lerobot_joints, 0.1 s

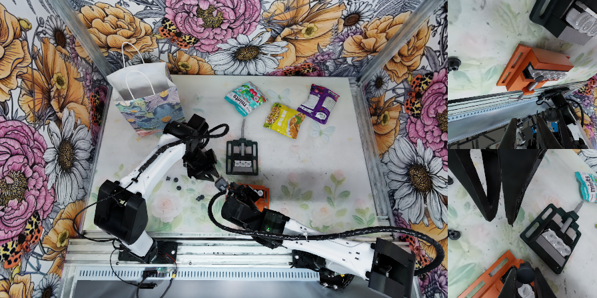R joints 69 86 52 -16 31 7, 215 16 128, 68 32 -66, 64 -70 33, 18. L joints -23 105 82 -73 37 -44, 248 82 131, -32 -52 -79, 43 -83 36, 19. Camera 58 51 912, 35 0 -94, 4 -100 1
{"right_j1.pos": 69.5, "right_j2.pos": 86.4, "right_j3.pos": 52.0, "right_j4.pos": -16.1, "right_j5.pos": 31.2, "right_j6.pos": 7.3, "right_grip.pos": 19, "left_j1.pos": -23.3, "left_j2.pos": 105.0, "left_j3.pos": 82.2, "left_j4.pos": -73.2, "left_j5.pos": 37.1, "left_j6.pos": -43.9, "left_grip.pos": 21}

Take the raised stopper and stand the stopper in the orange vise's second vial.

{"right_j1.pos": 64.7, "right_j2.pos": 84.9, "right_j3.pos": 54.8, "right_j4.pos": -26.9, "right_j5.pos": 19.7, "right_j6.pos": 5.3, "right_grip.pos": 14, "left_j1.pos": -25.7, "left_j2.pos": 97.9, "left_j3.pos": 77.2, "left_j4.pos": -72.0, "left_j5.pos": 26.8, "left_j6.pos": -38.2, "left_grip.pos": 0}
